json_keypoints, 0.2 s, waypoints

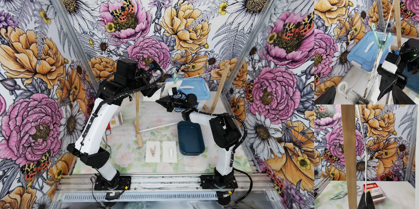R 365 44 305, 0 98 19, 100 0 3, 1. L 344 61 470, 66 -64 -40, -75 -58 -32, 76. Camera -156 55 882, 65 -1 -76, -1 -100 0
{"right": {"points": [365.7, -73.4, 281.9, 354.8, 44.5, 304.4, 376.0, 44.4, 305.0]}, "left": {"points": [265.2, 137.0, 518.2, 308.0, 33.1, 454.5, 380.1, 88.4, 484.9]}}

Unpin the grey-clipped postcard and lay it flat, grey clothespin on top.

{"right": {"points": [366.6, -73.3, 281.4, 355.4, 44.4, 304.4, 375.4, 44.5, 305.0]}, "left": {"points": [265.2, 137.0, 518.6, 323.9, 45.4, 461.3, 364.4, 76.5, 478.3]}}
